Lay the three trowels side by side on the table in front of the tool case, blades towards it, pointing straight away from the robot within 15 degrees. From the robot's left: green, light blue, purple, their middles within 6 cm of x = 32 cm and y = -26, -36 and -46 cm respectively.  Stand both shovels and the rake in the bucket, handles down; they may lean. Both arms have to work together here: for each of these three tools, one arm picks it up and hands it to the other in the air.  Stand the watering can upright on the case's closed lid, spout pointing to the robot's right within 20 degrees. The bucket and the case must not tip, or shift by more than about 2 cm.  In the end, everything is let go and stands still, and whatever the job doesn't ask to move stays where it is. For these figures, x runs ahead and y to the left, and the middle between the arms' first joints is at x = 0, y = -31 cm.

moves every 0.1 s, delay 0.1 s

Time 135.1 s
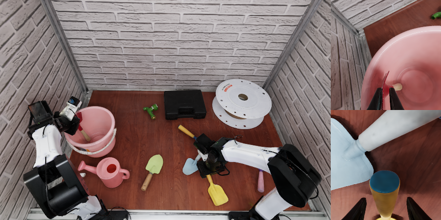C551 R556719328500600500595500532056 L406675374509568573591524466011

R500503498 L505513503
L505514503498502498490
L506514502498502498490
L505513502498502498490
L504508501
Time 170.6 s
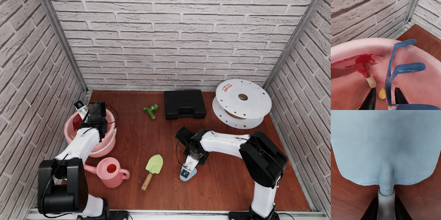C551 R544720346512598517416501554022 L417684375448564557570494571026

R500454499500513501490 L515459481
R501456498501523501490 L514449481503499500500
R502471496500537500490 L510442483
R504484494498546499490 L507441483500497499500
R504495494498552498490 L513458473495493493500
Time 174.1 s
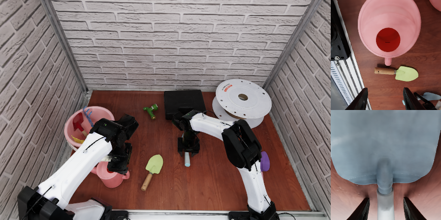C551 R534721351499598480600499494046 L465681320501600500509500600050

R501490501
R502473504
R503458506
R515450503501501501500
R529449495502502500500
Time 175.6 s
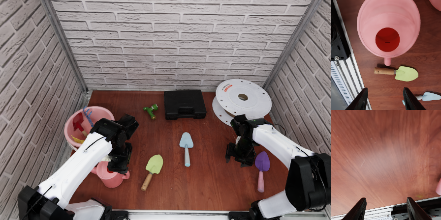C551 R591701331496599490593500464056 L465681321501600500509500600050

R571490477509499497500
R567490477508498496500
R550491483506494496500
R535493488504492497500
R517495494502490498500
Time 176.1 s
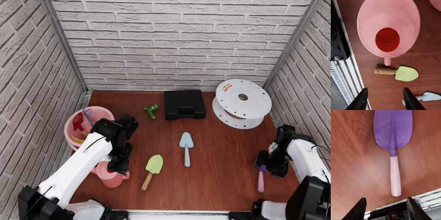C551 R615699323498600498588501453056 L465681321501600500509500600050

R507495498502491498500
R502495500502493498500
R501496500502495498500
R501496500502496498500
R501496500502496498500
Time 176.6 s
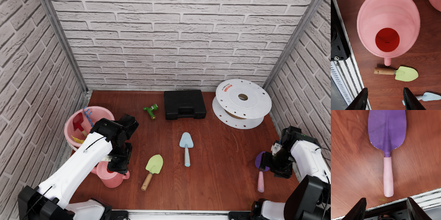C551 R617699322498600498591501459056 L465681321501600500509500600050

R501496500502497498500
R501497500
hold
hold
hold
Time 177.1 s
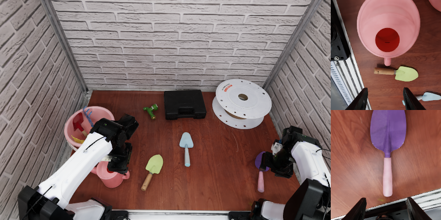C551 R618698322500600500592500461056 L465681321501600500509500600050

R501506500 L500505500
R501511500 L500511501
R502526500 L499526502
R504537503 L499540502
R505544505 L500546503
R507545509 L502545507
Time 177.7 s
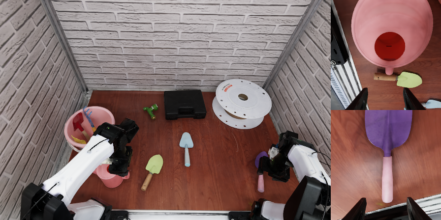C551 R617708319498600496592500462056 L464692320500600497508503600050

R507537512504501499500 L503537509503501499500
R507530513505501498500 L504530509504501499500
R507519513505501498500 L504520507504501499500
R506513512505501498500 L503513505503501499500
R505507510504501499500 L502507503
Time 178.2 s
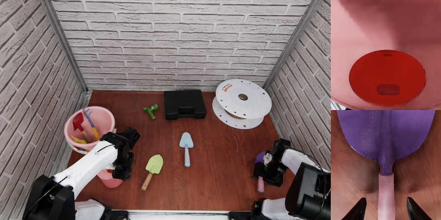C551 R618719321499600498592500462056 L465703322500600499508501600050

R503505506 L501505501
R502503504 L500504499
R501503502 L500504497
R501503502 L499504497
R501503502 L499504496
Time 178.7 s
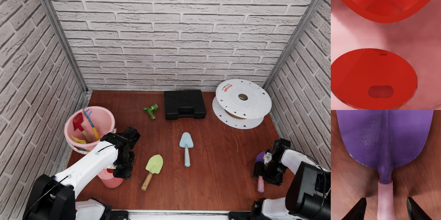C551 R618720322500600500592500461056 L465703323501600501508499600050

R500503501 L499503497
L500502498
hold
hold
hold
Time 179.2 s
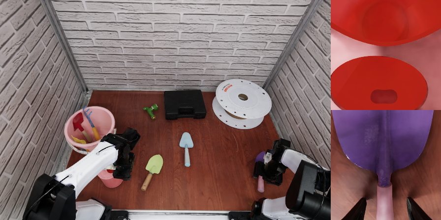C551 R619721322500600500592500461056 L465704322501600500509500600050

hold
R499500499499500500460 L500500500500500500460
R500500500499500500460 L500500500500500500460
R500500500499500500463 L500500500500500500469
R500499500500500500478 L500500500500500500486
R500499500500500500479 L500500500500500500486
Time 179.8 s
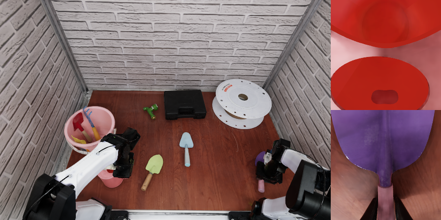C551 R619721322500600500592500461022 L465704322501600500509500600015

R500499500500500500479 L500500500500500500486
R500495500 L500497499
R500490500 L500495498
R498474501 L502490496
R497458503 L503485494500501500490
R483453512502497499490 L507482490500504500490
R468458517502494499490 L511478489501506499490
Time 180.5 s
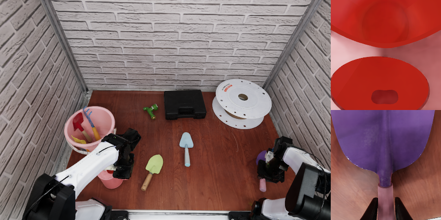C551 R618714323500600499592500461022 L465703320500600498511502599015

R444476520499491501490 L514479487502508499490
R433488522498492501490 L516480485501509499490
R428494528499493500490 L517481486501510499490
R428497533501494500490 L518481488501510499490
R428497537503495500490 L521481492501511499490
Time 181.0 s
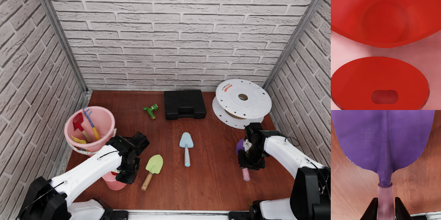C551 R591708333500600496599499484022 L472699314500600499528501596015

R427496540504495500490 L524480495501513499490
R430500540504496501490 L526481498501513499490
R434503538505496501490 L526482499500514499490
R453515528504498501490 L526483501500517500490
R469525520504499501490 L526482503500521500490
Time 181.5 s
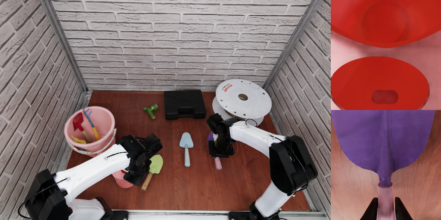C551 R566710345501600496600499496022 L482694313500600499545500589015

R485528513503501501490 L526483508501528500490
R492526510504501502490 L524484512501533499490
R495519507504501502490 L518486519502540500490
R495512505503501501490 L513487525503545501490
R495505506503501501490 L507489531504549501490
